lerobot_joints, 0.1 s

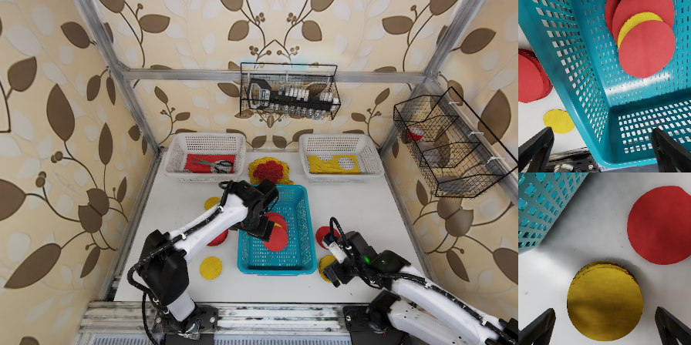R joints 35 50 26 -44 1 0, 154 -195 57, 31 21 -93, 58 -82 0, 93. L joints -42 96 85 -76 -3 -24, 236 97 150, 6 -1 -100, -33 -94 -1, 92. Camera -99 76 900, 62 -1 -79, -1 -100 0
{"right_j1.pos": 35.0, "right_j2.pos": 49.9, "right_j3.pos": 26.3, "right_j4.pos": -44.1, "right_j5.pos": 0.7, "right_j6.pos": -0.1, "right_grip.pos": 100, "left_j1.pos": -42.3, "left_j2.pos": 96.2, "left_j3.pos": 84.7, "left_j4.pos": -76.2, "left_j5.pos": -2.5, "left_j6.pos": -23.6, "left_grip.pos": 99}

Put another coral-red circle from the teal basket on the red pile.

{"right_j1.pos": 35.0, "right_j2.pos": 49.6, "right_j3.pos": 27.1, "right_j4.pos": -45.2, "right_j5.pos": 0.8, "right_j6.pos": -0.1, "right_grip.pos": 100, "left_j1.pos": -48.0, "left_j2.pos": 102.4, "left_j3.pos": 86.4, "left_j4.pos": -70.6, "left_j5.pos": -5.7, "left_j6.pos": -23.2, "left_grip.pos": 100}
